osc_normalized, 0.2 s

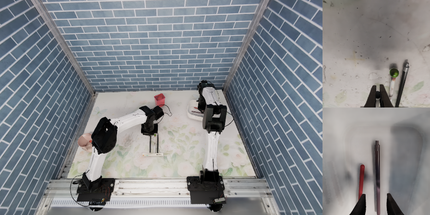R 481 -381 48, 5 -15 -99, -96 27 -9, 29. L 293 6 40, -1 2 -100, -3 -100 -2, 8. Camera -138 -86 882, 62 1 -79, -2 -100 -3

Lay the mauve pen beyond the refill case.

[0.001, 0.000, 0.003, -0.002, 0.004, 0.003, 0.36, 0.007, 0.008, -0.038, 0.000, 0.000, 0.000, 0.95]
